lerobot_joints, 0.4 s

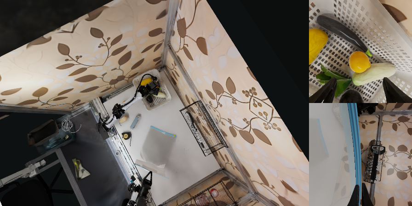R joints 28 37 56 -33 -9 -93, 210 -160 349, 77 60 -24, 18 16 97, 4. L joints 10 136 129 -59 1 -31, 553 396 106, 41 6 -91, 59 -78 21, 77. Camera 421 165 1404, 5 9 -99, 87 -49 0
{"right_j1.pos": 28.2, "right_j2.pos": 37.0, "right_j3.pos": 56.0, "right_j4.pos": -33.3, "right_j5.pos": -9.4, "right_j6.pos": -93.1, "right_grip.pos": 4, "left_j1.pos": 9.8, "left_j2.pos": 136.0, "left_j3.pos": 128.6, "left_j4.pos": -58.6, "left_j5.pos": 0.9, "left_j6.pos": -31.0, "left_grip.pos": 83}

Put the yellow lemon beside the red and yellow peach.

{"right_j1.pos": 28.2, "right_j2.pos": 37.0, "right_j3.pos": 56.0, "right_j4.pos": -33.2, "right_j5.pos": -9.4, "right_j6.pos": -93.1, "right_grip.pos": 0, "left_j1.pos": 9.6, "left_j2.pos": 145.6, "left_j3.pos": 130.5, "left_j4.pos": -53.6, "left_j5.pos": 0.1, "left_j6.pos": -31.0, "left_grip.pos": 82}
